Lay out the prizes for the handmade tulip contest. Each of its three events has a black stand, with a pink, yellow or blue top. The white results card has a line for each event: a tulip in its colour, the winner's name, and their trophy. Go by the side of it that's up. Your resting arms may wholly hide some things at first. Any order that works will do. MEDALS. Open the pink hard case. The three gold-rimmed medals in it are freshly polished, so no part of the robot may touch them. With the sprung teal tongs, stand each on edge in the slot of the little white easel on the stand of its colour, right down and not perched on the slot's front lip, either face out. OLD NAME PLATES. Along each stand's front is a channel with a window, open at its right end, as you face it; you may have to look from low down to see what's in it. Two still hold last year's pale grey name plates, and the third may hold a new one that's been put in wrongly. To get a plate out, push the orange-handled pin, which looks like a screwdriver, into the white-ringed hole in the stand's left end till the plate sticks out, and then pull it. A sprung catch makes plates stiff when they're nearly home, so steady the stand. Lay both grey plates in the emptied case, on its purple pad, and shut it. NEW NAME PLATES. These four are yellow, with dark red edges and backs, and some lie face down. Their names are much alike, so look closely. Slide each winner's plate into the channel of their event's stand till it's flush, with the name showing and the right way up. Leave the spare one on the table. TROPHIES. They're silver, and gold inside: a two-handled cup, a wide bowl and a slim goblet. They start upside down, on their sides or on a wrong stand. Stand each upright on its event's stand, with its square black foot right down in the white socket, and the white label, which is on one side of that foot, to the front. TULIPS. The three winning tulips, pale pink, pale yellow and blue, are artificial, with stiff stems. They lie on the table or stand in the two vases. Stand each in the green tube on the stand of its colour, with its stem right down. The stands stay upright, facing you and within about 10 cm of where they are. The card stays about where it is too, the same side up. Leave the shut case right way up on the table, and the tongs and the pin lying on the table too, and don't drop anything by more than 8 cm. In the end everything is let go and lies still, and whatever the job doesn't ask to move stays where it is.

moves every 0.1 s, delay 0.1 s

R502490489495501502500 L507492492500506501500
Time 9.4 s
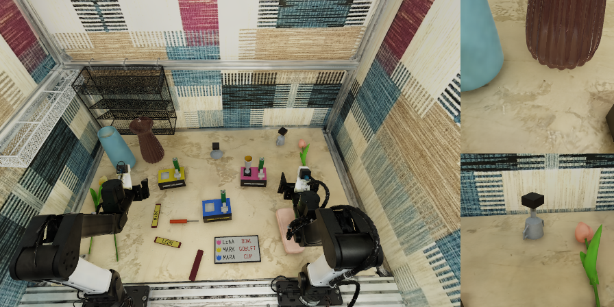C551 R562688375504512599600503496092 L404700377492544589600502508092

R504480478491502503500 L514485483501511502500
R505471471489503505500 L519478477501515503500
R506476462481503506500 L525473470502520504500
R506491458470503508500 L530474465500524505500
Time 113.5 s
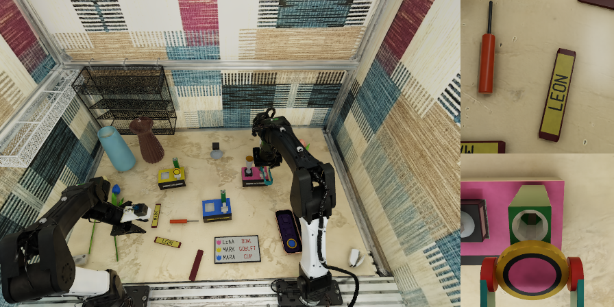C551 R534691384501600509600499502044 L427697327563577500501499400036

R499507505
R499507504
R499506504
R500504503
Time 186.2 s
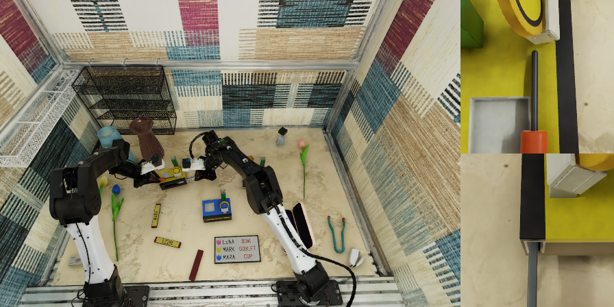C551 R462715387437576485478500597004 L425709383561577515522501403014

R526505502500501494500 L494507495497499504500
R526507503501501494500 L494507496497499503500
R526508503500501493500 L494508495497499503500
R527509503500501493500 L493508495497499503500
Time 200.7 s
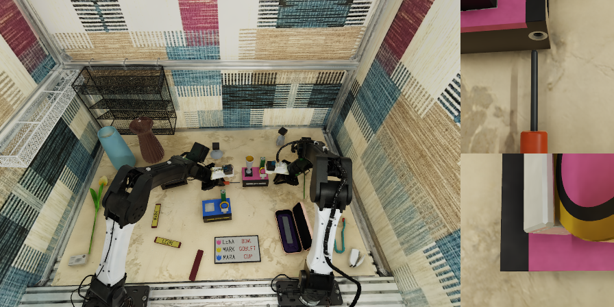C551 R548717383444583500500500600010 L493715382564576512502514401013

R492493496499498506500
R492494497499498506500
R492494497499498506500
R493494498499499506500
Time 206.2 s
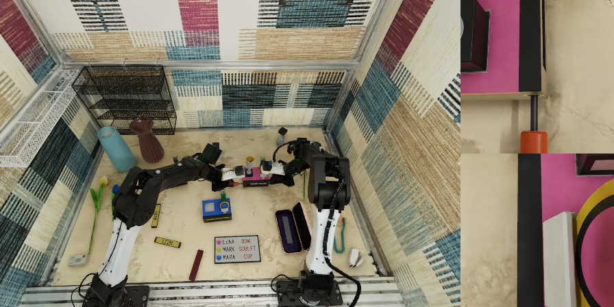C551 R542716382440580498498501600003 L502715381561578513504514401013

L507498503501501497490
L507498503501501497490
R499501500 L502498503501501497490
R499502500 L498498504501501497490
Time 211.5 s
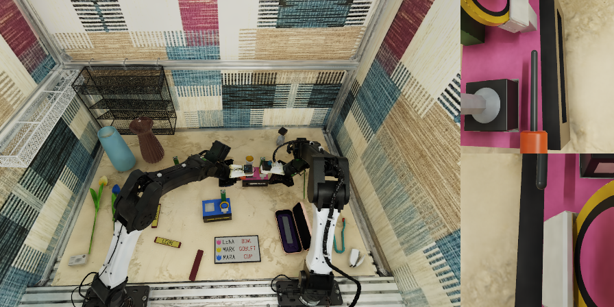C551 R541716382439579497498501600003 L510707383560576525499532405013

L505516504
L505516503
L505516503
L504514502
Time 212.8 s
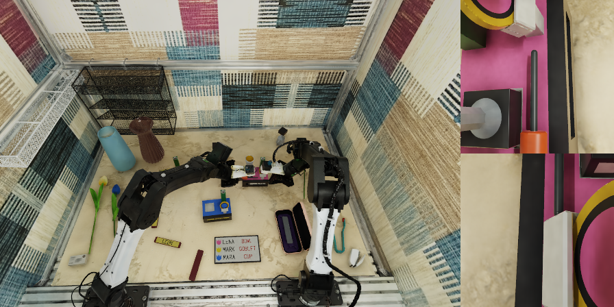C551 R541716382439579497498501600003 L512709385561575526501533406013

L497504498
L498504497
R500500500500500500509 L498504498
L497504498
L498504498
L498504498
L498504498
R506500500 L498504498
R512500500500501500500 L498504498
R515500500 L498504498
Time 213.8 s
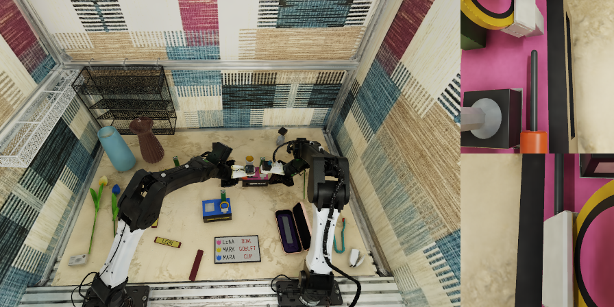C551 R542716382439579497497501600004 L512709385561575526501533406013

R517500500 L498504498
R518500500 L498503498
R516500500 L499503499
R514500499 L499502499
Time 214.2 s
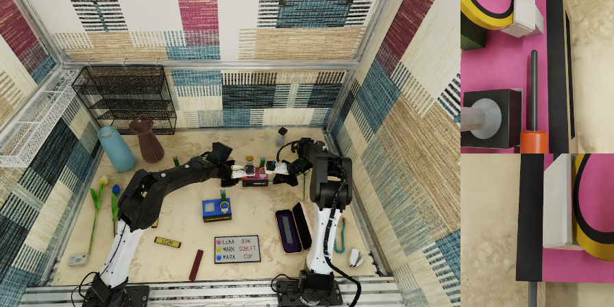C551 R546716382440580498498501600004 L512709385561575526501533406013

R514500499 L499502499
R517500500 L499502499
R519500500 L499502498
R520500500 L499502499
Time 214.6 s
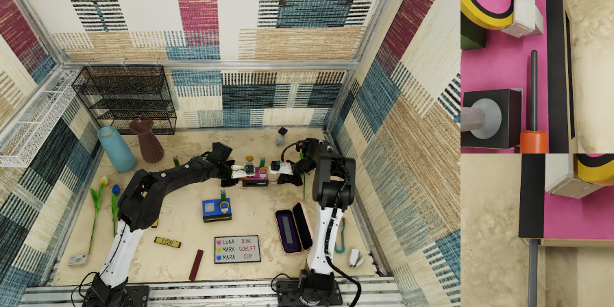C551 R552716382441580498498501600004 L512709385561575526501533406013

R521499499 L499502499
R519499499 L499502499
R516499499 L499502499
R512498499500500503500 L499502499
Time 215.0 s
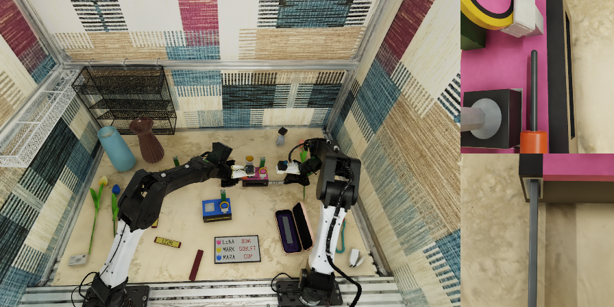C551 R558716382441581498498501600004 L512709385561575526501533406013

R507498499500500503500 L499502499
R505498499500500503500 L499502499
R506497499500500504500 L499502499
R507497499500500504500 L499502499
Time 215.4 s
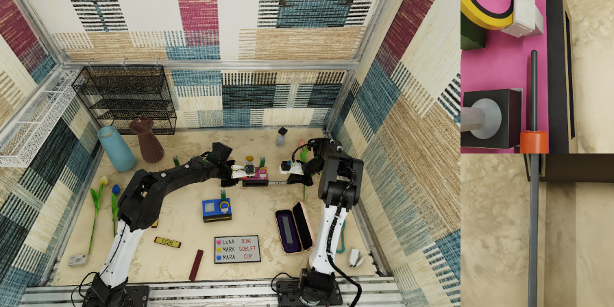C551 R561716382442581498497501600004 L512709385561575526501533406013

R508497499500501504500 L499502499
R506496499500501504500 L499502499
R502495500500501504500 L499502499
R499495501500500504500 L499502499
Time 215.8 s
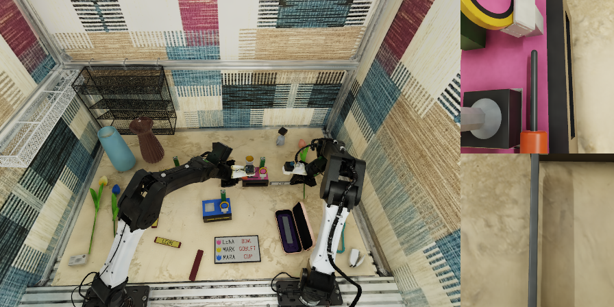C551 R565717382442581497497501600004 L512709385561575526501533406013

R497495500500501505500 L499502499
R497496500500501505500 L499502499
R497496500500501505500 L499502499
R497496500500501505500 L499502499
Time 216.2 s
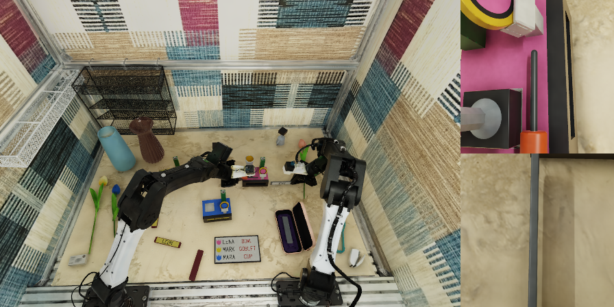C551 R565717382442582497497501600004 L512709385561575526501533406013

R497496500500501505500 L499502499
R496495501501501504500 L499502499
R496496502501501503500 L499502499
R497497502 L499502499
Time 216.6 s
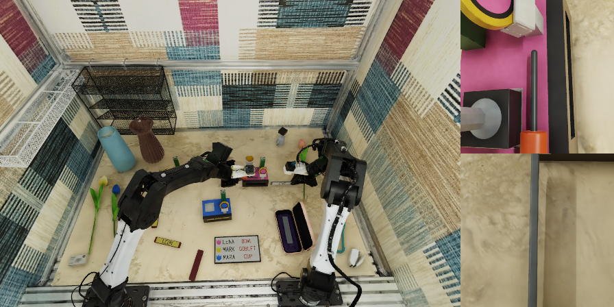C551 R565716382440580497497502600004 L512709385561575526501533406013

R498498501 L499502499
R499498501 L499502499
L499502499
L499502499
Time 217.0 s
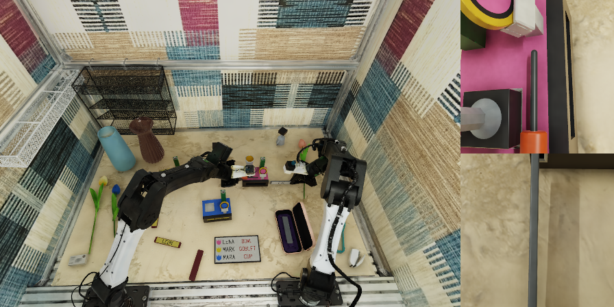C551 R564716382439579497498501600004 L512709385561575526501533406013

L499502499
R504490499501503499490 L494495500
R507480498502505498496 L489487500
R505471493504512495497 L485481500
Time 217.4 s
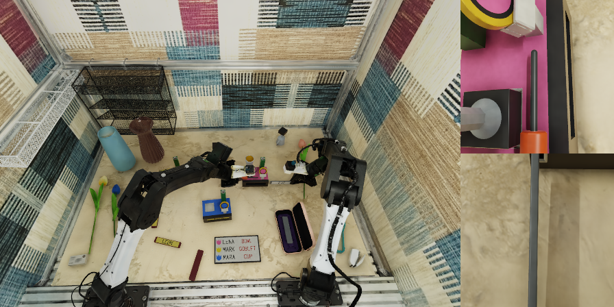C551 R564716382439579498498502600003 L512709385561575526501533406013

R501462488507518493497 L483474497
R498460486510521491497 L475463495498499501490
R500464491512521489497 L469453494
R502475496511519490497 L471446497500499498490
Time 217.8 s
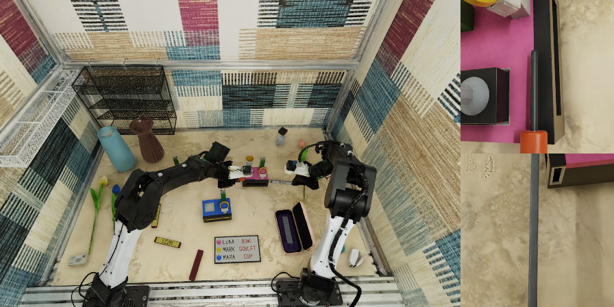C551 R563706375442581509513499599003 L507709382557579522499527404013

R503483495509519490497 L474435500503499495490
R502486492508518490497 L480422504507500492490
R502489497507514491497 L494419509512501488490
R505491505506509493497 L506422515515502486490
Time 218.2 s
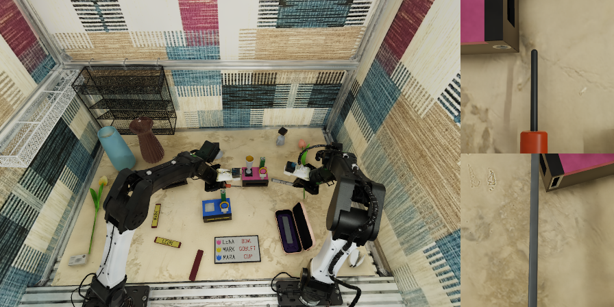C551 R562699368451584523531492595003 L492707375547587512500514401013

R505491503507510492497 L505423513514502485490
R503491492507513491497 L496423507512501486490
R502490492507511492497 L498424510513501485490
R503488501507508493497 L504426514515501484490
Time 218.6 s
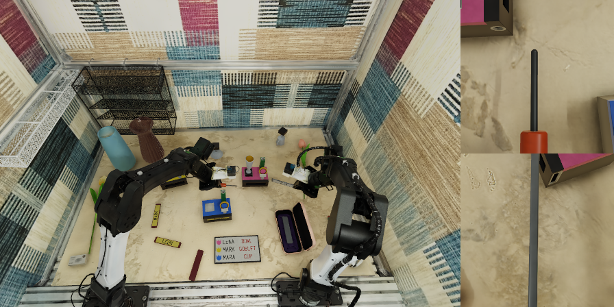C551 R561697365456585528538489592003 L488704373547588510501511401013

R505489501508510493497 L503426512514502484490
R503491491507513492497 L495426505512502485490
R502490491507511492497 L497428507513501485490
R502485492509513491497 L492426504513501485490
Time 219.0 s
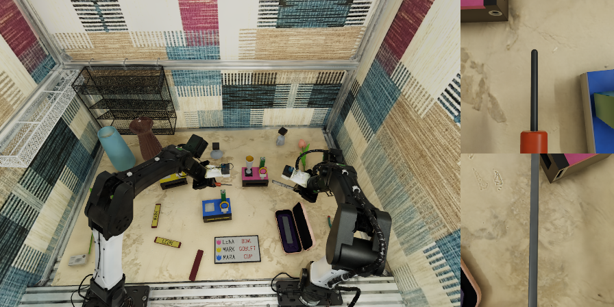C551 R560695361461586534545486588003 L483699370547588508502508400013

R503487491509516491497 L489429499512501485490
R502490482509518490497 L483432493511501485490
R503488481510520490497 L480440490510500485490
R505488483511521490497 L481447488511500485490
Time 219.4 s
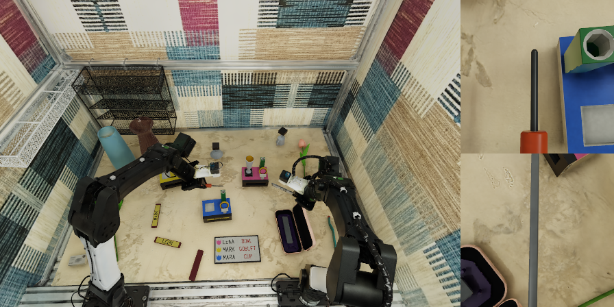C551 R558691353471586542554479581003 L474693365548588505505504400013

R506490484510522490497 L484454487511501485490
R506493484510523490497 L487464489512501485490
R507494484510524490497 L491471492513501484490
R509496483510524490497 L493476495514500484490
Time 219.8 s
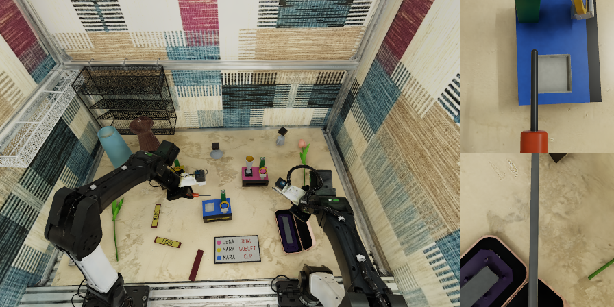C551 R555689345484585551563469571003 L463694353549587500507495400013

R511499483509525491497 L497481501516500484490
R512502482509526491497 L500483506518500484490
R511504482510527491497 L502486510519500484490
R513502490509523493497 L508477519520501484490
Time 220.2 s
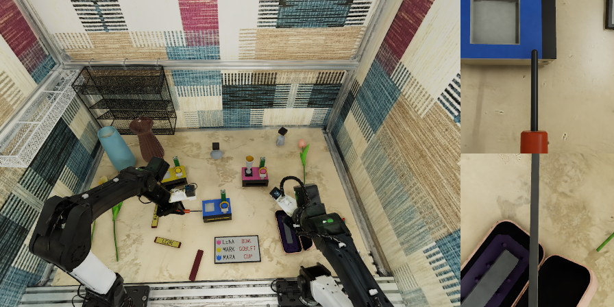C551 R553690336498583556570461561003 L456703342550586494510487401013

R515502493511524493497 L509479522521501484490
R516503493512526493497 L510484523522501484490
R510506488513525492497 L507494517520500485490
R512501494513522494497 L509485523521500486490
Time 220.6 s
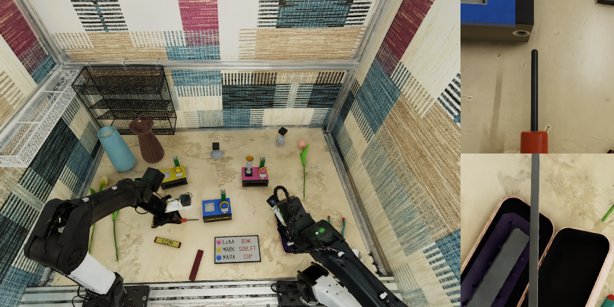C551 R552693329512581557574454549003 L452713335552585492511484402013

R515502497515524495497 L511486528522500486490
R515506498516524495497 L512487532523500486490
R510509496515521494497 L510492528521500486490
R509506498515519495497 L511492529520500487490
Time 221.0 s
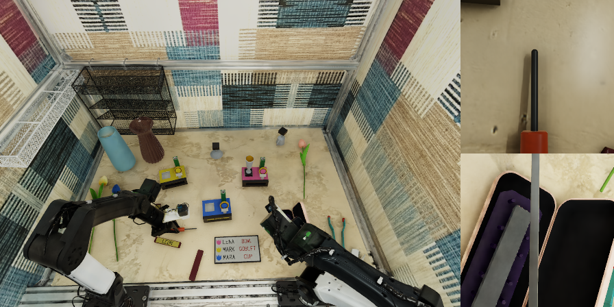C551 R552698324526578557577448537003 L450719331555583493512484402013

R509504501517519497497 L511487532520500489490
R508504503517517498497 L510486532519501493490
R507505505517514499497 L508486531518501495490
R506503506516512499497 L506486531517500496490
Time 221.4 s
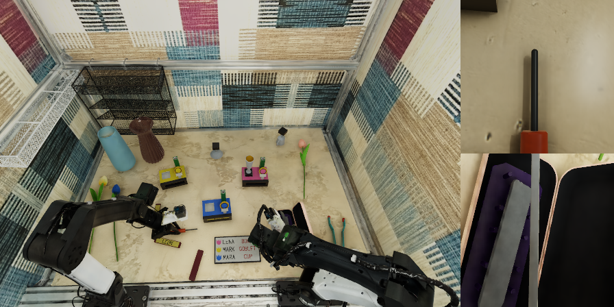C551 R553702322537575555578443525003 L451719331561579496512486402013

R504501507515509499497 L506486531517500497490
R502500508514507500497 L505486530516500497490
R502501508514506499497 L505486529516500498490
R501501507514505499497 L505487527514500497490
